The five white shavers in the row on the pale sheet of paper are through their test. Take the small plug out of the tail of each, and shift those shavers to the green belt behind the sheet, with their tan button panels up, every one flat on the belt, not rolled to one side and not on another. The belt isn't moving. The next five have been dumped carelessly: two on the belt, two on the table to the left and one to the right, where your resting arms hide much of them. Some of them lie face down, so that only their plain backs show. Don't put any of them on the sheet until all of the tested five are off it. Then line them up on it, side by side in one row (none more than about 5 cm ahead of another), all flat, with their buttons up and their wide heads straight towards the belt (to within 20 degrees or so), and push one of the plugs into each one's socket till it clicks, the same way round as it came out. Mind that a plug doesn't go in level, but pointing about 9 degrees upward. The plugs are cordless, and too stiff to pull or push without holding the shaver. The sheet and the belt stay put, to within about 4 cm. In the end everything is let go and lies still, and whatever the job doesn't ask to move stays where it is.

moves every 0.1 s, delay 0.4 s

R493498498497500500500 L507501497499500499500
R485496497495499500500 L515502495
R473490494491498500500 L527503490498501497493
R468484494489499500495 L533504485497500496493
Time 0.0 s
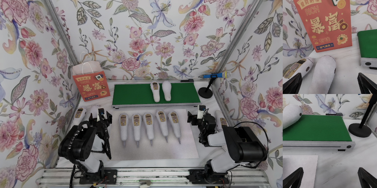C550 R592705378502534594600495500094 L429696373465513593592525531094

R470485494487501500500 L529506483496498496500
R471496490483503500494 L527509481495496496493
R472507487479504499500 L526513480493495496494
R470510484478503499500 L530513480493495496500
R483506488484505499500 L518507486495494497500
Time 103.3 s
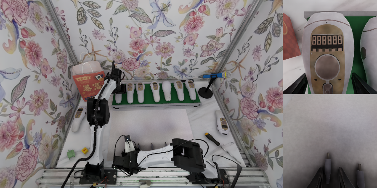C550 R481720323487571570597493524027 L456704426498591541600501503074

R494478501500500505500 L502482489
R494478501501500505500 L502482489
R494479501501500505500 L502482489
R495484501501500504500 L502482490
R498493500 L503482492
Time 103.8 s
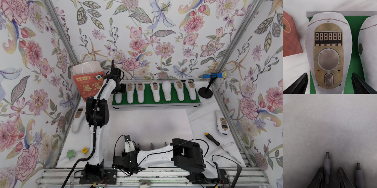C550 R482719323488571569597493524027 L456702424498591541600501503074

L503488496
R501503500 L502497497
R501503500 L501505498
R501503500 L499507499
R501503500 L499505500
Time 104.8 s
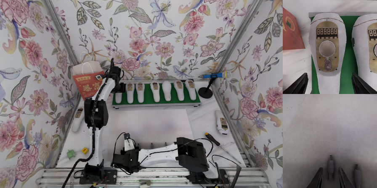C550 R480713323484570569597498524027 L456697421499591541600500502074

R501503500 L500503501
R501503500 L500503501
R501502500 L500503501
R501502500 L500503501
R501502501 L500503501
R501502501 L500503501
R501502500 L500503501
R501502500 L500503501
R501503500 L500503501
R501503500
R500500500 L500488492
R500497500 L501474483
R500496500 L500471481
R501494502 L500462481
R502492503 L501456483503500499500
R511488514498501500500 L501463487503500499500
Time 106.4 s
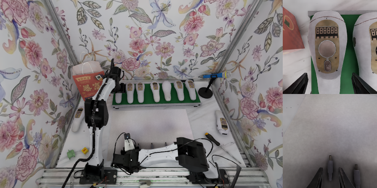C550 R480713324485570570597497524027 L456698421499592540600500502074

R519484525497502500500 L500470490
R526481535496503500509 L501474494503500499500
R524475537495503503509 L501475495504500499500
R520474534495501505505 L501475496504500499500
R510479520495499505500 L501474497504501499500
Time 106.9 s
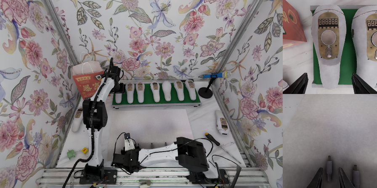C550 R482714325486570570597495524027 L456694416499593538600501502074

R510483519495498505505 L501476497504501500500
R511483521494498505505 L501482499504501500500
R517482527493499505500 L501491499
R511480523495500506500
R510480523495499506506 L499506500
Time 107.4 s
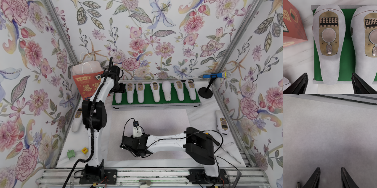C550 R494710340494572569598493516037 L456691415499592538600500503074

R511482522495498506506 L499508501
R516482527494498506500 L499508501
R512482522496499506500 L499507500
R511480523496498506505 L500507500
R510480523496498506505 L500506501
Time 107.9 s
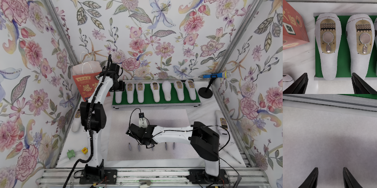C550 R502708351497575566599493513044 L456685415500591542600499502074

R513479528495498506500 L500504502
R509478523497498507500 L500503502
R508474524497498507506 L500503502
R507471526498497508506 L500503501
R510469531497498508500 L500503501
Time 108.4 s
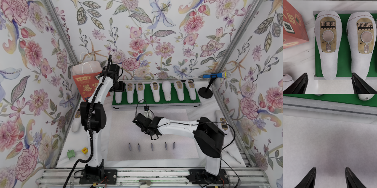C550 R511707361500579562599492510051 L456686414500591541600500502074

R507472526498498508500 L500503501
R508472525498498507505 L500503500
R508475525497497506505 L500503500
R512474530496498506500 L500503500
R509478525497498506500 L500503500
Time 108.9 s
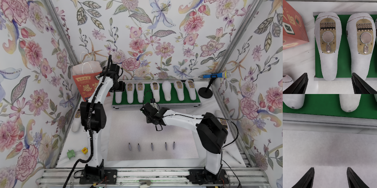C550 R520705373502581559600493506056 L456686415500591542600499502074

R510485525496498504506 L500503500
R510491524494497503506
R513490530494498503500
R510489524496498504500
R512488524496498504505
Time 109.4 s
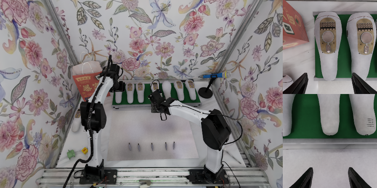C550 R529698385502582558600496502062 L456687415500591541600500502074

R511488524495497504505
R513487531495498504500
R510489524496498504500
R510490520496498504505
R507491515495497504505
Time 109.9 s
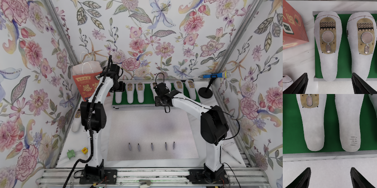C550 R536696395505584554600495499068 L456687415500591541600500502074

R505490517496497504500
R505490516497498504500
R505492513497498504500
R501492509497497504500
R499492508498497505500
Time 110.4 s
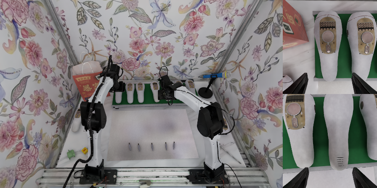C550 R543694406506586551600495497075 L456687415500591541600500502074

R498492507498497505500
R499492507498498505500
R499492508499498505500
R499492508499498505500
R498493506499498505500
